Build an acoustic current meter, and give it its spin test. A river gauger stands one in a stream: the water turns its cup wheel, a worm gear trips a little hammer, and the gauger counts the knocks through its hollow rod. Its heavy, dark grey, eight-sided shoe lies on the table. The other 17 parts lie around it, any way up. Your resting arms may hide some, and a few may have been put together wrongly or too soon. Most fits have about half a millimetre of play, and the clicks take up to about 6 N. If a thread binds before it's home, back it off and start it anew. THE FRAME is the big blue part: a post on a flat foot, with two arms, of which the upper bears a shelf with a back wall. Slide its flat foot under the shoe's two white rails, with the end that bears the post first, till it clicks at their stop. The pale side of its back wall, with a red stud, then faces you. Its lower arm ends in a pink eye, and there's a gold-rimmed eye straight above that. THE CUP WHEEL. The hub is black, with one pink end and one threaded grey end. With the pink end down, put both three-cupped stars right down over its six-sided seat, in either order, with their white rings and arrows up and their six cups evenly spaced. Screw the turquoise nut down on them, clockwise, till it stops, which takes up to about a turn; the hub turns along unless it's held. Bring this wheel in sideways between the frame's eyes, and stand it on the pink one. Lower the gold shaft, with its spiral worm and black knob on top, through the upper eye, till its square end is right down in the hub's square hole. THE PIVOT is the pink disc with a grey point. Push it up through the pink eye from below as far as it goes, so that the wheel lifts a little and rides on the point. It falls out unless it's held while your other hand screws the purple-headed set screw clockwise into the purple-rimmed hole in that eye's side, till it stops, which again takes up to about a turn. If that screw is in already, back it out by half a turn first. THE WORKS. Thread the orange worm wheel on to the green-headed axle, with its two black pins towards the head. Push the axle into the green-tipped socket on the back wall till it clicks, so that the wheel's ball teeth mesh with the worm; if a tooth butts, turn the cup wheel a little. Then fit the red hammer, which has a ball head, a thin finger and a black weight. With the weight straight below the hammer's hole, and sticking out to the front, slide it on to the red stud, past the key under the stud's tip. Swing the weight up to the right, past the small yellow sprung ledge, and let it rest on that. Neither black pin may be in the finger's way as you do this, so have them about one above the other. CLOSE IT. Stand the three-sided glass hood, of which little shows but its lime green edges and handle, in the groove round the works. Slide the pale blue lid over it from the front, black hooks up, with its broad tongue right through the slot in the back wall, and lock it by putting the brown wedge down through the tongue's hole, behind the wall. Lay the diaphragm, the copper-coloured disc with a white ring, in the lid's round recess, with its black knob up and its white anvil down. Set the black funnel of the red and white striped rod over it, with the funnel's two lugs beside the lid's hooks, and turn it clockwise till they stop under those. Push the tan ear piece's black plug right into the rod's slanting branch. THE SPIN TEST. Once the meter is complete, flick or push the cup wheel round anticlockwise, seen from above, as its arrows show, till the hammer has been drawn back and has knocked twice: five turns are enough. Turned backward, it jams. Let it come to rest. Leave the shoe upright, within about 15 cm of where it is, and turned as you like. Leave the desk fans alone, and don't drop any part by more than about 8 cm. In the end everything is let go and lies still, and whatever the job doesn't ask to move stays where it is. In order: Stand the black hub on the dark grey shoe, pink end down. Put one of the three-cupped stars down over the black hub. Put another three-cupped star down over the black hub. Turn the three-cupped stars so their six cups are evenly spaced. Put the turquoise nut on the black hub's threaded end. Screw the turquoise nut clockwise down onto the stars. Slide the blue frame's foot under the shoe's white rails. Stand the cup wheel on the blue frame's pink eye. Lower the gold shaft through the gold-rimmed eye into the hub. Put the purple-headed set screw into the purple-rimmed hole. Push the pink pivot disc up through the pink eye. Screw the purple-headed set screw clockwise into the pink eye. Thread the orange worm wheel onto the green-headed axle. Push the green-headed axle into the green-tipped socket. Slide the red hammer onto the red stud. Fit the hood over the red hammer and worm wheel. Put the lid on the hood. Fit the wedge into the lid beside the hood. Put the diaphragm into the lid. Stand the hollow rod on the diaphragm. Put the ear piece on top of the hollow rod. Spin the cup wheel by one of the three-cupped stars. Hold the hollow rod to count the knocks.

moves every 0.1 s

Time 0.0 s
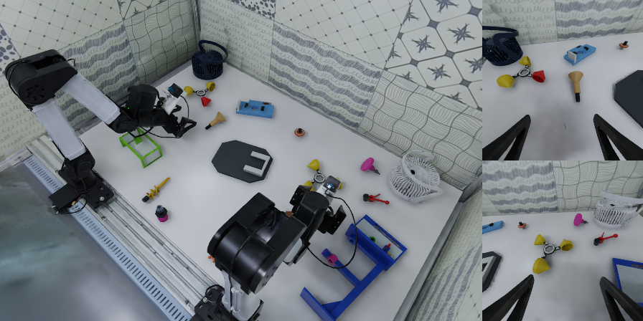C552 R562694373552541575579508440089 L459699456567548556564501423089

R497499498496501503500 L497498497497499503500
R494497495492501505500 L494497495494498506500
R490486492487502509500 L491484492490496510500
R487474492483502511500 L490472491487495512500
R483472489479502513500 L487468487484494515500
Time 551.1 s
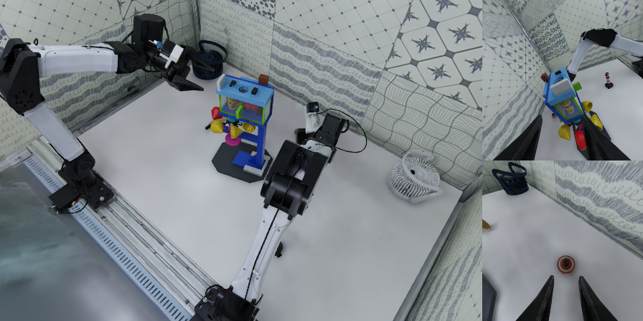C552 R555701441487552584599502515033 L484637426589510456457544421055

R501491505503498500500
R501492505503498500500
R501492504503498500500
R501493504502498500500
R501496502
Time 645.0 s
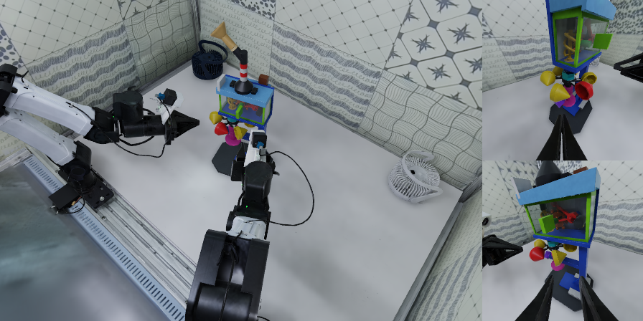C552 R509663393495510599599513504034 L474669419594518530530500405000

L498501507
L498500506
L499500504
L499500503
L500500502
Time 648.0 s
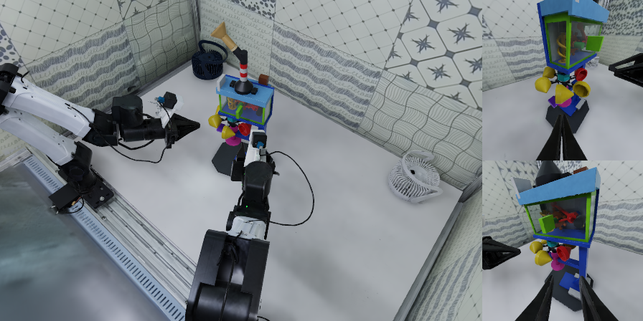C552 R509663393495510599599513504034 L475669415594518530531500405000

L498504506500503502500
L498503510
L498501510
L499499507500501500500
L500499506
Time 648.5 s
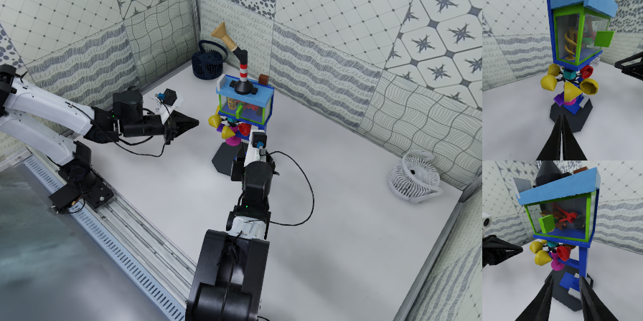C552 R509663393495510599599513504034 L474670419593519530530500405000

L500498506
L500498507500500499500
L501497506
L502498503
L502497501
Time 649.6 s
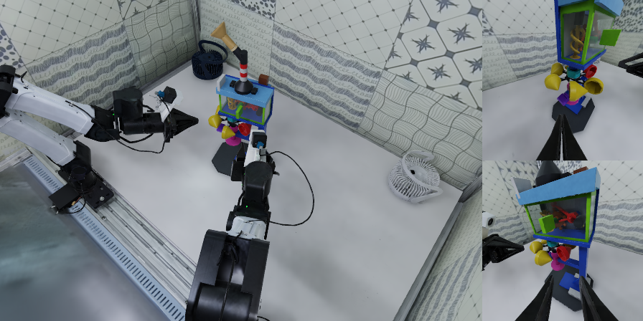C552 R509663393495510599599513504034 L473671422593520529530499405000

L502496501
L502495501
L502494501
L501495501
L500497501
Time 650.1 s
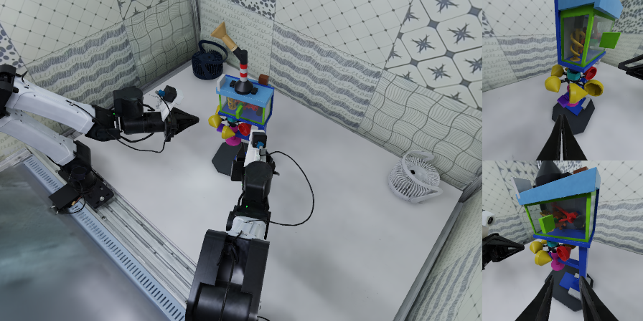C552 R509663393495510599599513504034 L474670422594519529530499405000

hold
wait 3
L503498514501500499500
L506496529
L509494540502500498500
L508494524501502498500
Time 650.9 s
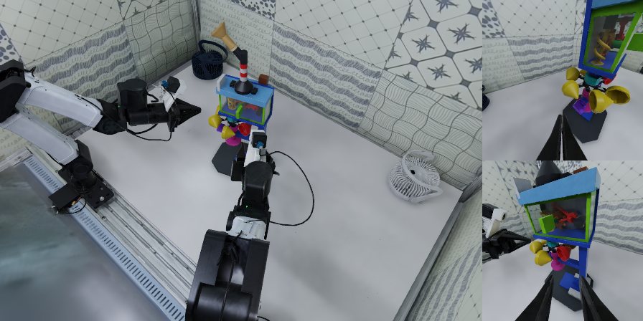C552 R509663393495510599599513504034 L475669433592519534535500406000

L516495494500504497500
L523498471499504498500
L530500462498501499500
L523501474497497499500
L516500479497494499500
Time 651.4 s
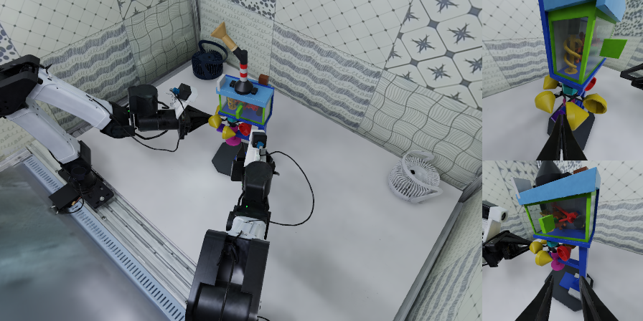C552 R509663393495510599599513504034 L484668422595517526527500404000

L512501477497493499500
L513502467497494500500
L510503473498495500500
L503505475498494501500
L497507474499494502500
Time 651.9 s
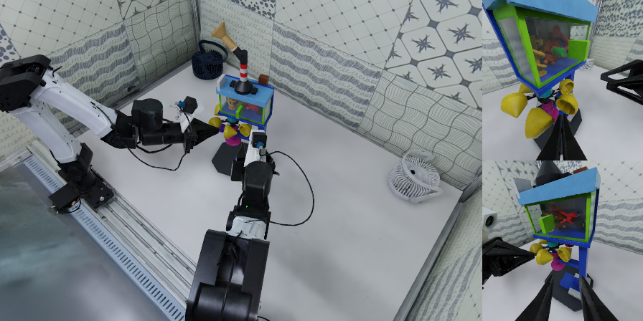C552 R509663393495510599599513504034 L489668409595517527527499404000

L496509465499496503500
L495510473499496504500
L482511499499496504500
L471511521500496504500
L461511530500498504500
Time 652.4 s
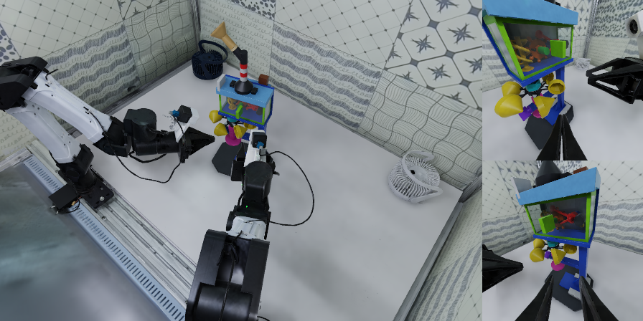C552 R509663393495510599599513504034 L485668404594516529529499404000

L467512523500501505500
L477514518501503506500
L485518516500504507500
L487521517500503507500
L488518515499502506500
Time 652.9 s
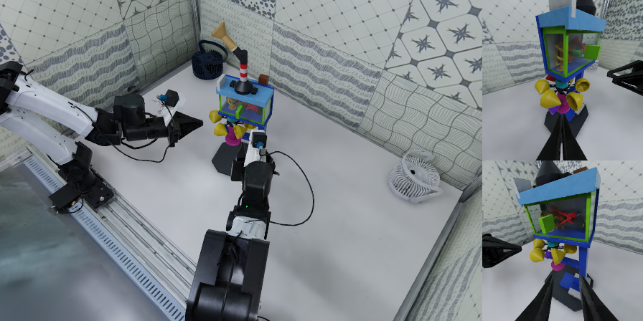C552 R509663393495510599599513504034 L477666416594515532532499405000

L490516508499503505500
L491514506499503505500
L492515504499503505500
L492515502499502505500
L493515502499502505500
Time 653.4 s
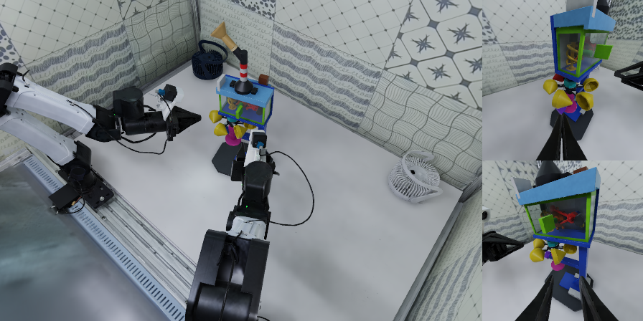C552 R509663393495510599599513504034 L476666420594515531531499405000

L492515502499502504500
L492515504499501504500
L493514502499501504500
L494512499499501504500
L495512497499501504500
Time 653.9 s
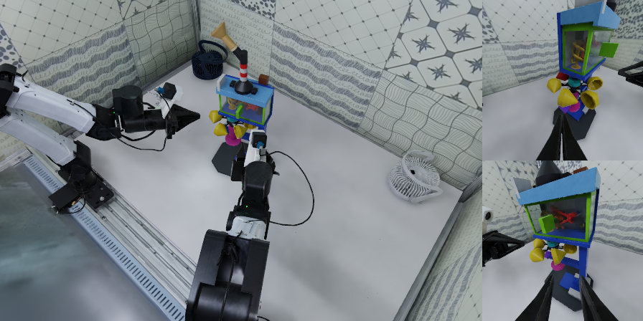C552 R509663393495510599599513504034 L475666423594515531531500405000

L495512497498501504500
L495513497498501504500
L495513497498501504500
L496512497499501503500
L497509498499500503500
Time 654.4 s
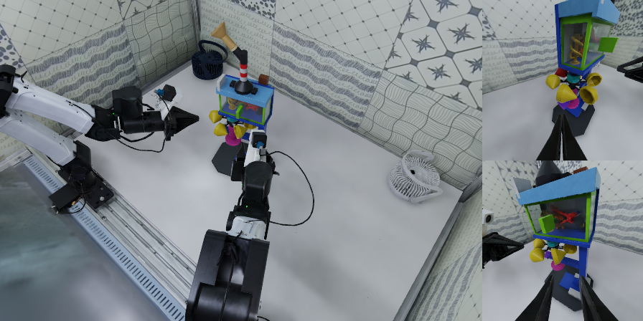C552 R509663393495510599599513504034 L474669422594518529530500405000

L498505500
hold
hold
hold
L506498514
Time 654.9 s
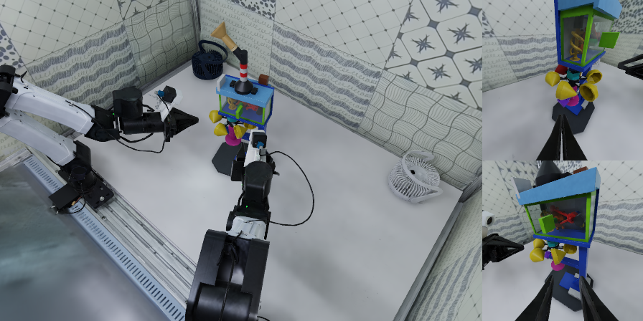C552 R509663393495510599599513504034 L473670422594519529530500405000

L511496528501500499500
L517493539502501498500
L518484530503503495500
L527480504503503493500
L534481482502502493500
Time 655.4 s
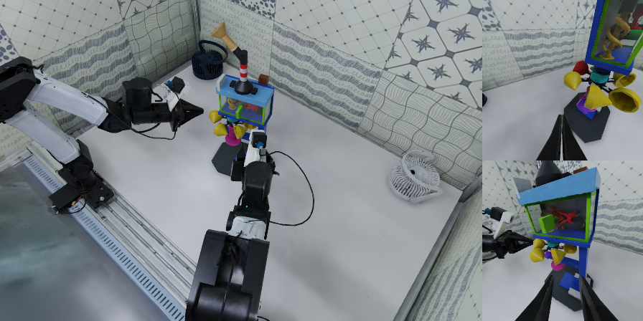C552 R509663393495510599599513504034 L478672432592522531532499405000

L536485476500501494500
L524488474500498495500
L512489473499495496500
L506490466499495496500
L502492474499495497500
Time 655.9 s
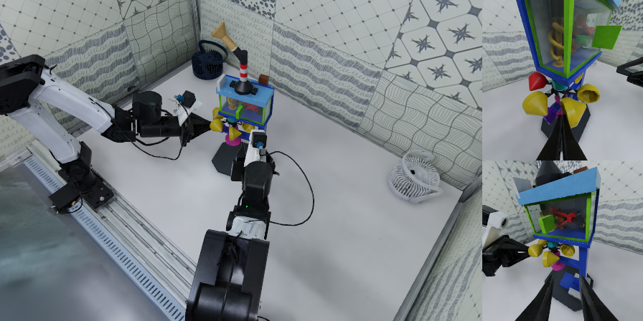C552 R509663393495510599599513504034 L486671416594521526527499404000

L494495476499495498500
L489498474499495499500
L486500465499497499500
L489501473
L485502502500496500500
